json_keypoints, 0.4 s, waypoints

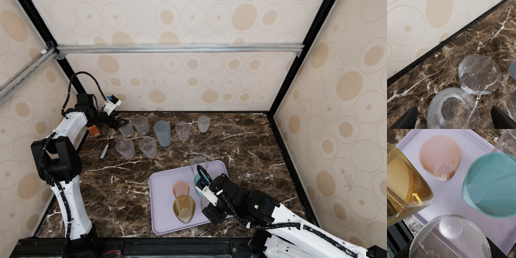R 139 -128 121, 31 40 -87, 78 -62 -1, 77. L 576 319 134, 57 -53 -63, -68 -73 0, 92. Camera -61 -58 798, 64 -1 -77, -1 -100 1
{"right": {"points": [102.3, -175.7, 225.1, 101.1, -98.1, 121.6, 177.0, -158.3, 120.9]}, "left": {"points": [508.1, 382.1, 209.9, 538.3, 277.7, 134.3, 614.6, 359.6, 134.5]}}

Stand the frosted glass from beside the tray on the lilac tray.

{"right": {"points": [100.8, -175.8, 199.9, 101.1, -100.0, 96.1, 173.2, -157.2, 95.4]}, "left": {"points": [506.9, 382.1, 188.9, 535.8, 276.9, 113.4, 613.6, 359.0, 113.5]}}
